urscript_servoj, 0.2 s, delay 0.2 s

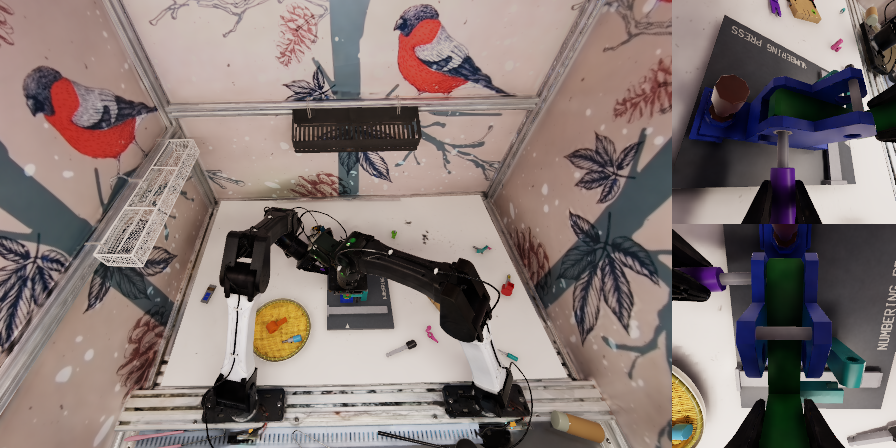R joints 54 122 107 -69 7 54, 274 35 108, 15 1 -99, -1 -100 -1, 24. L joints -11 135 103 -76 52 72, 362 101 74, -33 -74 -58, -85 -3 52, 16. Camera -119 63 883, 64 0 -77, -2 -100 -1
servoj([0.9442, 2.1350, 1.8686, -1.2008, 0.1224, 0.9429]) # right
rq_move(186) # right
servoj([-0.1923, 2.3514, 1.8030, -1.3263, 0.9159, 1.2592]) # left
rq_move(209) # left

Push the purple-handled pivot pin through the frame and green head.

servoj([0.9443, 2.1349, 1.8682, -1.2008, 0.1215, 0.9428]) # right
rq_move(196) # right
servoj([-0.2144, 2.4187, 1.9169, -1.4302, 0.9215, 1.3374]) # left
rq_move(222) # left
